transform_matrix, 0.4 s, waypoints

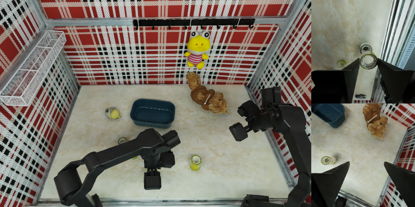R 295 -304 228, 43 12 -89, 45 -89 10, 86. L 153 77 120, -1 3 -100, -100 -4 1, 39. Camera -122 55 877, 64 0 -77, -1 -100 -1
right matrix: 0.779 0.453 0.435 0.295 0.447 -0.886 0.122 -0.304 0.440 0.100 -0.892 0.228; gripper: 0.086
left matrix: 0.039 -0.999 -0.013 0.153 -0.999 -0.040 0.033 0.077 -0.033 0.012 -0.999 0.120; gripper: 0.039

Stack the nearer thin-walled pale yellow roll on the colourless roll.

right matrix: 0.778 0.454 0.433 0.295 0.450 -0.885 0.119 -0.304 0.437 0.103 -0.893 0.229
left matrix: 0.050 -0.999 -0.012 0.153 -0.998 -0.051 0.032 0.077 -0.033 0.011 -0.999 0.105; gripper: 0.033
